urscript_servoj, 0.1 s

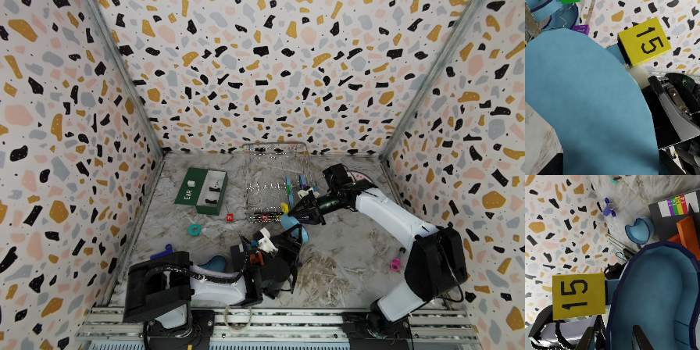R joints 21 96 74 -48 -65 47, 264 -40 220, -19 90 -40, -31 -44 -84, 27. L joints -76 90 35 49 -46 -100, 214 -50 203, 87 -49 -6, 10 5 99, 63. Camera -110 67 870, 64 -1 -77, 1 -100 2
servoj([0.3701, 1.6672, 1.2908, -0.8335, -1.1422, 0.8239]) # right
rq_move(182) # right
servoj([-1.3255, 1.5760, 0.6151, 0.8535, -0.8016, -1.7382]) # left
rq_move(82) # left

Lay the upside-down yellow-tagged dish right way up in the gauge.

servoj([0.3703, 1.6632, 1.2893, -0.7935, -1.1370, 0.8575]) # right
rq_move(184) # right
servoj([-1.3226, 1.5733, 0.6129, 0.8481, -0.7958, -1.7373]) # left
rq_move(132) # left
